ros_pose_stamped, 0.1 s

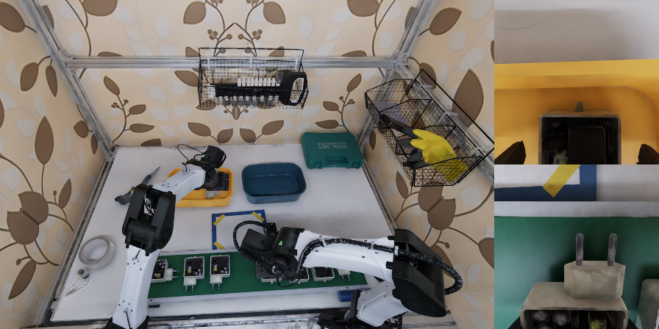R 155 -79 75, 19 2 -98, -4 -100 -2, 59. L 511 94 40, 45 -5 -89, -10 -99 1, 84. Camera -107 30 867, 65 -7 -76, -9 -100 2
right_pose: {position: {x: 0.1551, y: -0.0791, z: 0.0750}, orientation: {x: -0.995, y: 0.020, z: -0.096, w: 0.010}}
right_gripper: {position: 0.0589}
left_pose: {position: {x: 0.5105, y: 0.0941, z: 0.0395}, orientation: {x: 0.971, y: -0.049, z: 0.232, w: 0.015}}
left_gripper: {position: 0.0843}

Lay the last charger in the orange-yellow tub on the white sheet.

right_pose: {position: {x: 0.1509, y: -0.0844, z: 0.0636}, orientation: {x: -0.996, y: 0.019, z: -0.087, w: -0.007}}
right_gripper: {position: 0.0183}
left_pose: {position: {x: 0.5148, y: 0.0930, z: 0.0205}, orientation: {x: 0.972, y: -0.054, z: 0.228, w: 0.013}}
left_gripper: {position: 0.0846}
